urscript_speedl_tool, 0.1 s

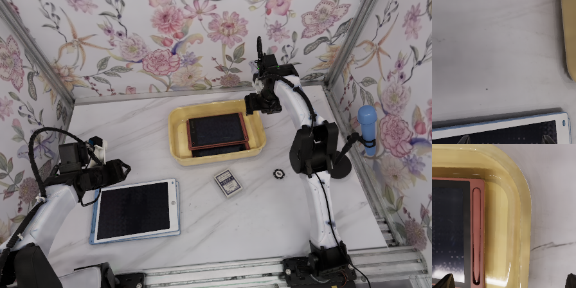R 139 744 628, -16 96 24, 98 12 17, 76. L -322 735 385, 26 78 58, 92 -38 11, 49. Camera 847, -2 84 55, 100 2 0

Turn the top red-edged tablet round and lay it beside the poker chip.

speedl(in_tool([0.012, -0.049, -0.014, 0.00, 0.08, 0.07]), a=5) # right
rq_move(45) # right
speedl(in_tool([0.041, 0.132, 0.077, 0.14, -0.02, 0.12]), a=5) # left
rq_move(119) # left
